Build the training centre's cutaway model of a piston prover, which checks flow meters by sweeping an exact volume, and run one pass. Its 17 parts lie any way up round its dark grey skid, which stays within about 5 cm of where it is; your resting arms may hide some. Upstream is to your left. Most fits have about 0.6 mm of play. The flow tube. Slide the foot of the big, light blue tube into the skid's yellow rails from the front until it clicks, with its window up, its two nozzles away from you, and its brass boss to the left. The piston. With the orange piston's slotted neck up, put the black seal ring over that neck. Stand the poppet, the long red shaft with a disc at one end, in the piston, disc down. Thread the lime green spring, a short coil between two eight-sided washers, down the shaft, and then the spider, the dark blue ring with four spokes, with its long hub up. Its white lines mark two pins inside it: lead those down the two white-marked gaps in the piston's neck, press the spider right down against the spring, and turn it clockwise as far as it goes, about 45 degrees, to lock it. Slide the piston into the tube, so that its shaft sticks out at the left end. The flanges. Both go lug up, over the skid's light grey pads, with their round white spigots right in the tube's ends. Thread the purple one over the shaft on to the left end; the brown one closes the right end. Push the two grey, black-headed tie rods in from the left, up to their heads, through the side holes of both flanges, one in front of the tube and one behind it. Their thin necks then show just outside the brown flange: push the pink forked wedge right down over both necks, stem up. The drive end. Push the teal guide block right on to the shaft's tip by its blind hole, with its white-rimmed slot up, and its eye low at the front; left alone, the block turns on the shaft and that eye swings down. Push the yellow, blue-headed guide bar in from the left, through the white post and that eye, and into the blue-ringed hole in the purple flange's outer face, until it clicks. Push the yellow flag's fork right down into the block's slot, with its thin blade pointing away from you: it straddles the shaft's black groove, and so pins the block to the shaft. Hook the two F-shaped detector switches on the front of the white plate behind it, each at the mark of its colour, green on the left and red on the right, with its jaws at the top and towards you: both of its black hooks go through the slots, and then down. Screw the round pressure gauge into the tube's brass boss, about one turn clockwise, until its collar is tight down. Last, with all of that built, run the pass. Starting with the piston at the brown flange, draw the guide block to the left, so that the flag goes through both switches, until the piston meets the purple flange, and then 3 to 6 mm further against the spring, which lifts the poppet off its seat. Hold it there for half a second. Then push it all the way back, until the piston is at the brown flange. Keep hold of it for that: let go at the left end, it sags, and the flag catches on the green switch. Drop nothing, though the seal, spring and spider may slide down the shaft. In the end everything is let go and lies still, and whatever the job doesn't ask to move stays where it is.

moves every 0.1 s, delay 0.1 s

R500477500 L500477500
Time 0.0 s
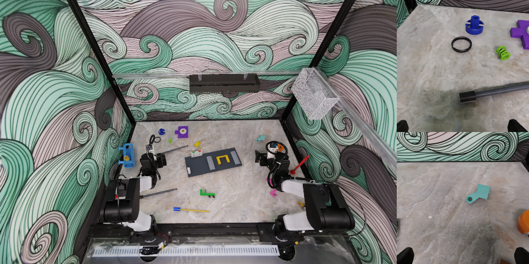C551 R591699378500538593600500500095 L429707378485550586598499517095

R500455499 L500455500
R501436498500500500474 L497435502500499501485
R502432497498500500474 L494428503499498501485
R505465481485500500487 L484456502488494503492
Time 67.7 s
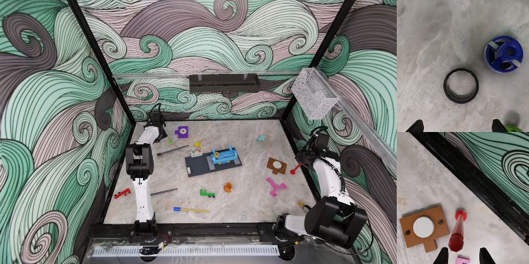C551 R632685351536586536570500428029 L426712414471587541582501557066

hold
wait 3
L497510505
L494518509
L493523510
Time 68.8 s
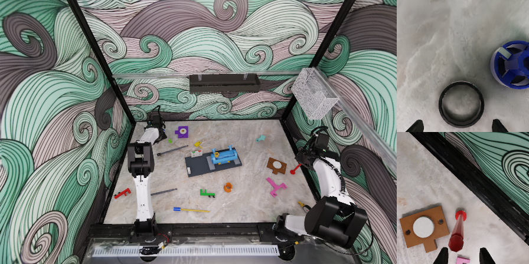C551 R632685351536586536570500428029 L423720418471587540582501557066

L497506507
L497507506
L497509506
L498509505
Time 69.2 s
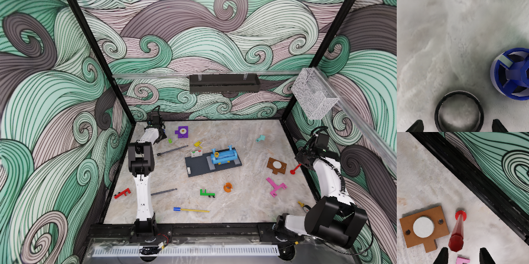C551 R632685351536586536570500428029 L422722420471587541582500557066

L499508504
L499505502
L500502502
hold
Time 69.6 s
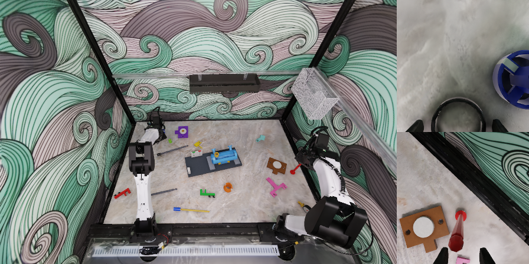C551 R632685351536586536570500428029 L422724420471587541582500557066

hold
L500502500
L500503500
L500502500
hold
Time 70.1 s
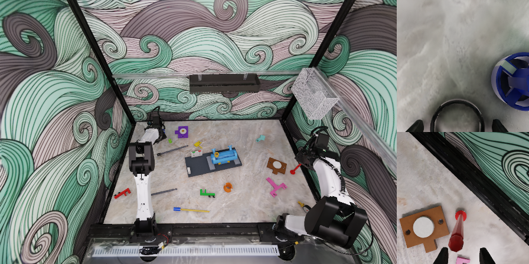C551 R632685351536586536570500428029 L422724421471586541582500557066

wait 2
L500501499500500500495
L500501499500500500495
L500501499500500500492
L500501499500500500492
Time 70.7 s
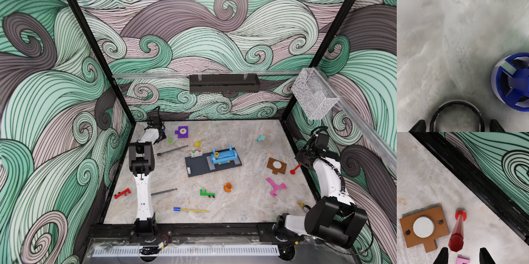C551 R632685351536586536570500428029 L422724421471586542582500557060

L500501499500500500492
L500501498500500500492
L500501498499500500492
L500501498499500500492
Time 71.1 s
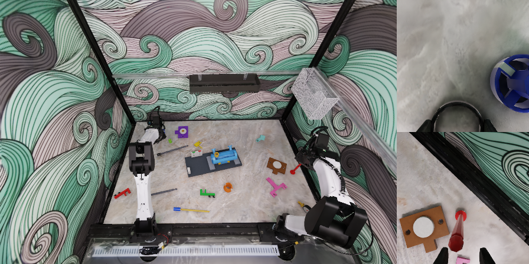C551 R632685351536586536570500428029 L422724421471586542582500557049

L500501497499500500492
L500501497499500500495
L500501497499500500495
L500501497499500500506
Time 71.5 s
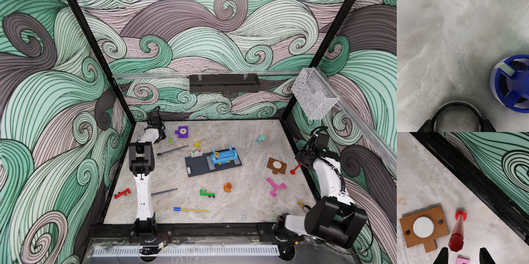C551 R632685351536586536570500428029 L422724422471586542582500557048

L500501497
L500501497
L500502497
L500501497
L500501497
L500501497
L500501497
L500486497
L500471497
L515460487499504500500
L529448480500509500500
L538444477503512500500
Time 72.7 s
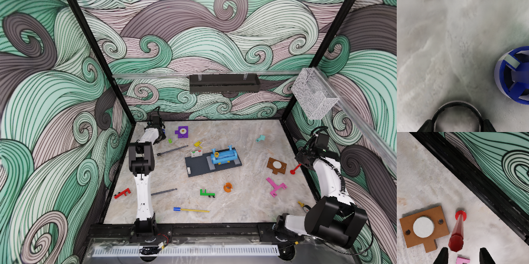C551 R632685351536586536570500428029 L422723418472588538583502556048

L543443480505513499500
L543452482506513499500
L539462480504513499500
L537468478503512500500
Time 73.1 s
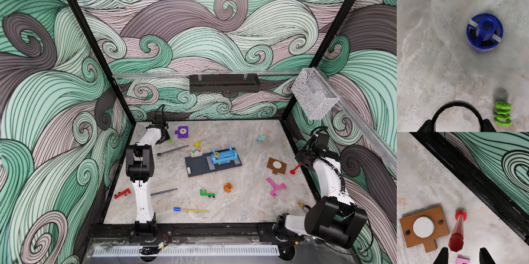C551 R632685351536586536570500428029 L434711410477588542589502546048

L537466480505512500500
L540464480506513499500
L540463480506513499500
L540464482506513499500
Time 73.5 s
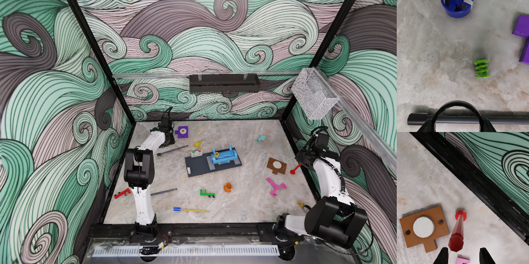C551 R632685351536586536570500428029 L444707400482589542594502534048

L540467481506513499500
L540471478505513499500
L539473476505513498500
L539473476505513498500
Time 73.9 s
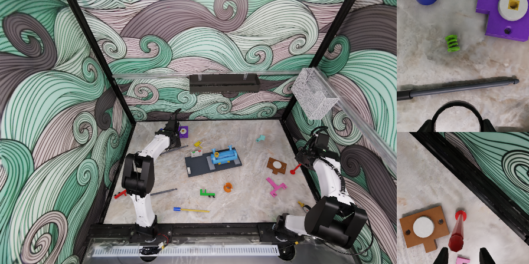C551 R632685351536586536570500428029 L456702393488588545598502521048

L539474477505512498500
L540475477505512498500
L541478476504513498500
L540480474504513498500
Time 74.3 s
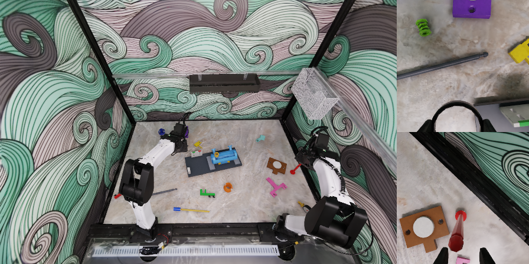C551 R632685351536586536570500428029 L468699384495588547600501508048

L539481473503512498500
L539483473503512498500
L539484473504512498500
L538486473504512498500
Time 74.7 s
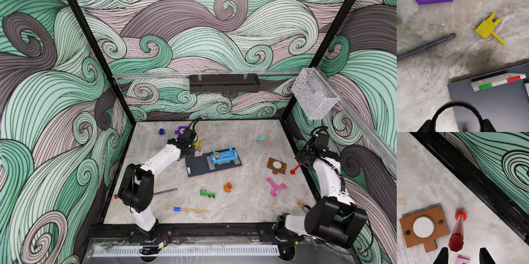C551 R632685351536586536570500428029 L482698374502588547600501492048

L538487473504512498500
L539486476504511497500
L539487476505511496500
L539489476505510496500
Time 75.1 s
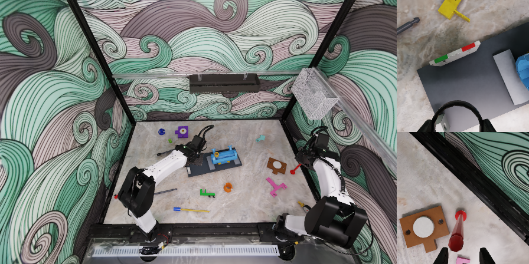C551 R632685351536586536570500428029 L492699365508589545598502480048

L539490476505510496500
L541489478505510495500
L540491480505509495500
L540494479505509495500
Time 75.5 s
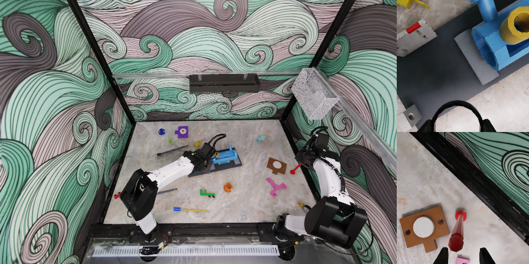C551 R632685351536586536570500428029 L503701356514589543594502466048

L540497479505509495500
L540502478504509496500
L540505479504509497500
L540508480503509497500
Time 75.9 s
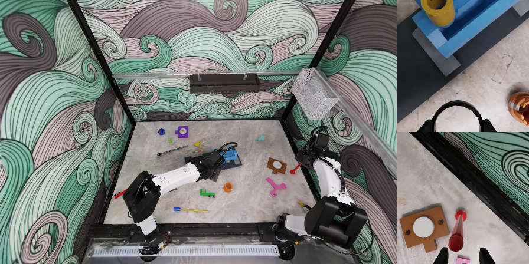C551 R632685351536586536570500428029 L515703347521588542589500454048

L539509481503508497500
L536508483503507497500
L533505486503506496500
L529501490504505496500
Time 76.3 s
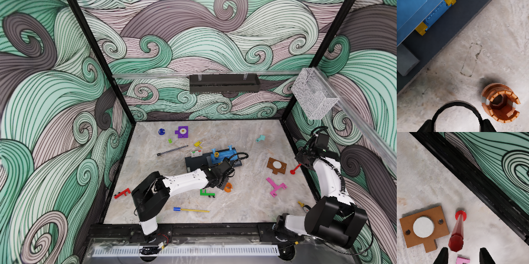C551 R632685351536586536570500428029 L525709339525589539583501444048

L526499494504503495500
L523498496504502495500
L521498497503502496500
L518497498503501496500
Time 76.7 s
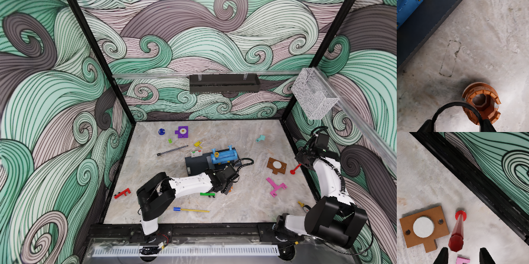C551 R632685351536586536570500428029 L530712335528588538580501440048

L517496498503501496500
L517495498503501496500
L518495498503501496500
L517496498503501496500
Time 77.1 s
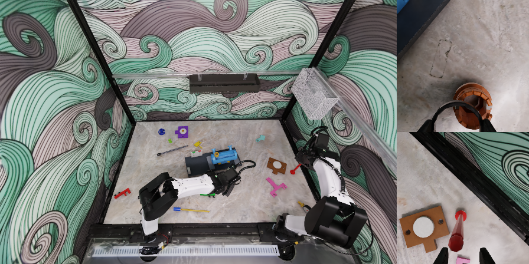C551 R632685351536586536570500428029 L532713333529588537579500438048

L515495500503501496500
L514492502503500496500
L512492503503500496500
L511492502503500497500
